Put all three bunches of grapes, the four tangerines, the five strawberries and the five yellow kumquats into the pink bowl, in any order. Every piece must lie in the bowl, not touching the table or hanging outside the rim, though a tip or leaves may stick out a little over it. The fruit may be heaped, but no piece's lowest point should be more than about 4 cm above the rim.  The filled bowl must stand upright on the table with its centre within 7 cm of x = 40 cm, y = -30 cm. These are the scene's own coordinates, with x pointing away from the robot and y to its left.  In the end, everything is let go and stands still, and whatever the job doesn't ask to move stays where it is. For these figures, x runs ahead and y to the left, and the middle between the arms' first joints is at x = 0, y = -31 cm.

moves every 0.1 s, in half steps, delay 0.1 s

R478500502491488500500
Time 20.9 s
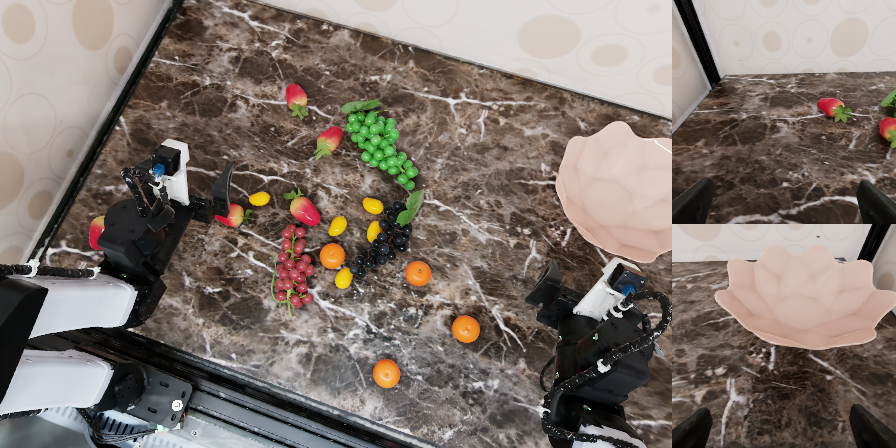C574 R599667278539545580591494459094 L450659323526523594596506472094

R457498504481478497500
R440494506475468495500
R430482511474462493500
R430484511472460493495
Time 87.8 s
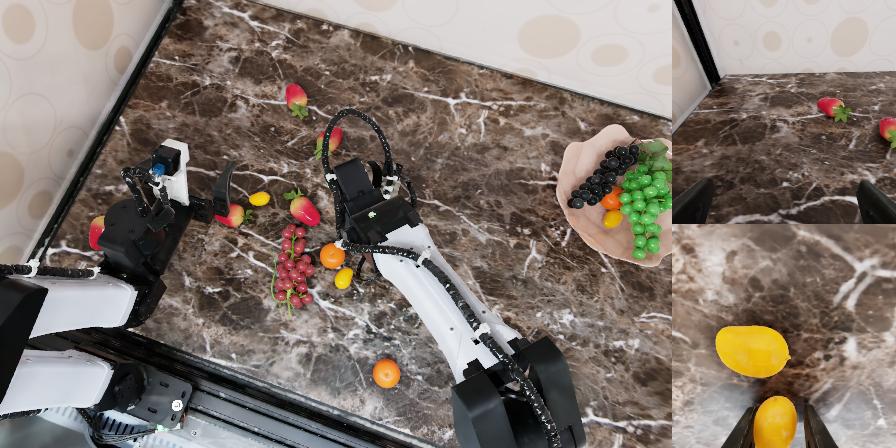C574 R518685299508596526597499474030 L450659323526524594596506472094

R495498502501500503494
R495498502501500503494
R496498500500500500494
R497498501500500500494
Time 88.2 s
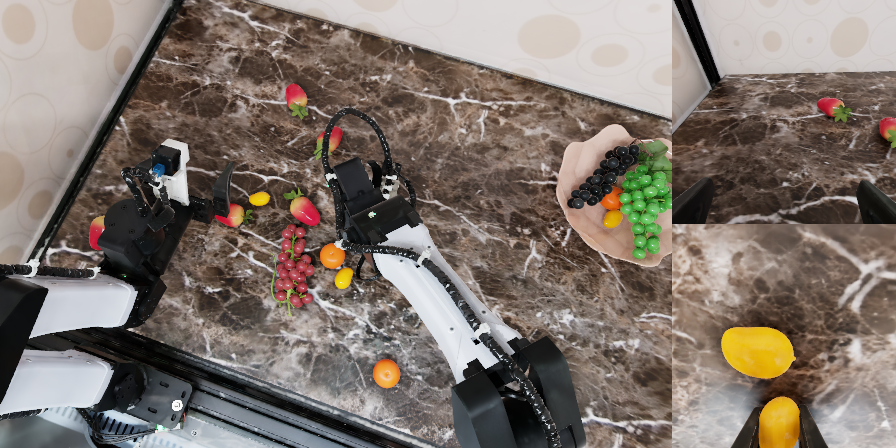C574 R518685299507596527597500474022 L450659323526524594596506472094

R498498499500500500494
R498498499500500500495
R498498499500500500495
R497476496500500500507
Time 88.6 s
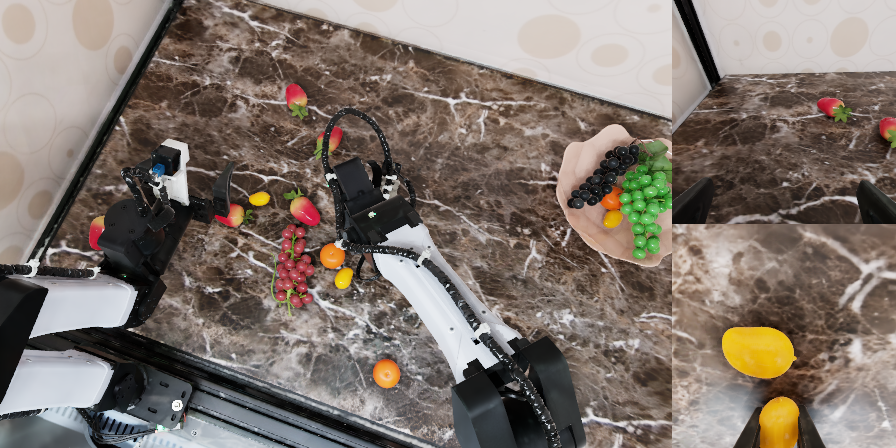C574 R518685299507596527597500474022 L450659323526524594596506472094

R498454495
R498418487
R498388483
R499360477
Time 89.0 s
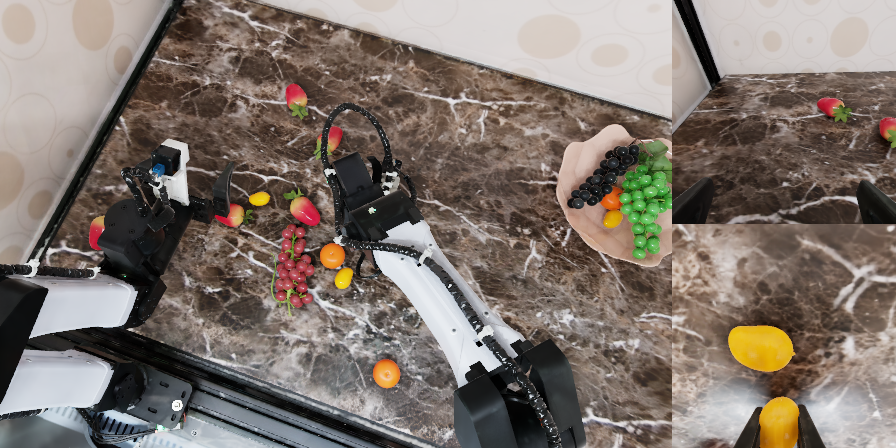C574 R518681299508596525597499474022 L450659323526524594596506472094

R497340473
R497338469
R500350463
R505398462
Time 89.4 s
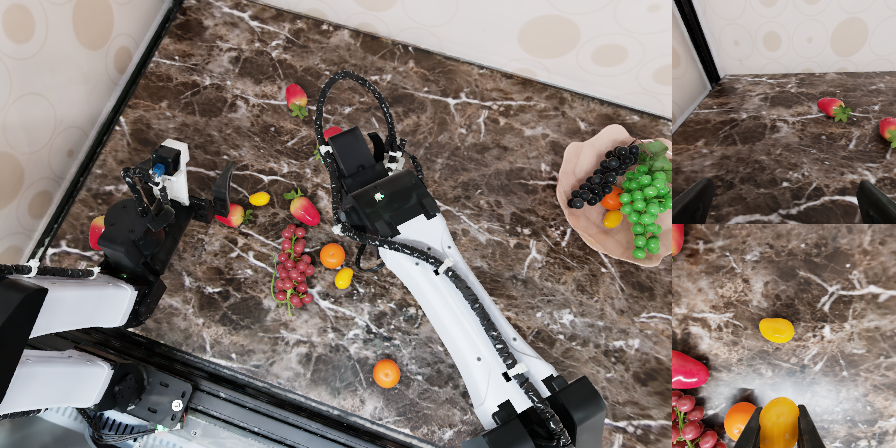C574 R516661299506596528597501475022 L450659323526524594596506472094

R510440465
R511470467
R507474479
R503472486
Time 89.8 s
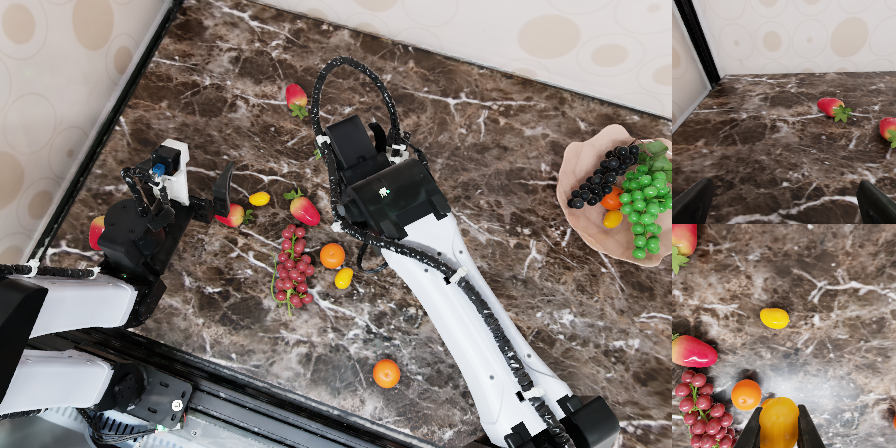C574 R516655296507597525597499475022 L450659323526524594596506472094

R502470488
R500472491
R501474494
R502486497
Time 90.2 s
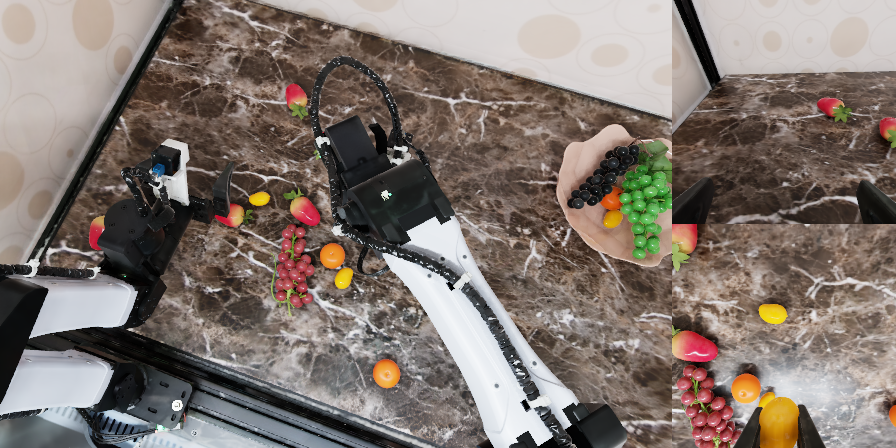C574 R516652294507596526597500474022 L450659323526524594596506472094

R504500500
R503510502
R503510502
R503510502
R503510502
R502510501
R502510501
